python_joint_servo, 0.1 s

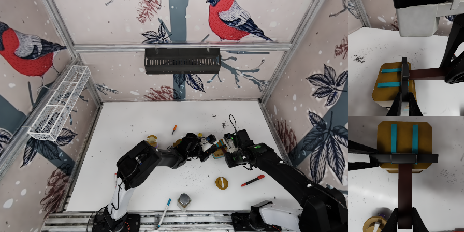R joints 18 71 46 -45 1 1, 254 -224 92, 33 10 -94, 29 -96 0, 16. L joints -48 120 64 36 24 10, 313 -158 93, 27 -90 -33, -96 -27 -2, 10. Camera -119 49 883, 64 0 -77, -1 -100 -1
right.servo_j([0.321, 1.231, 0.811, -0.779, 0.026, 0.020])
right.gripper.move(0.016)
left.servo_j([-0.843, 2.094, 1.125, 0.626, 0.415, 0.169])
left.gripper.move(0.010)

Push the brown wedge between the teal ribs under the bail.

right.servo_j([0.337, 1.166, 0.794, -0.806, 0.049, 0.036])
right.gripper.move(0.000)
left.servo_j([-0.845, 2.096, 1.129, 0.616, 0.419, 0.154])
left.gripper.move(0.000)
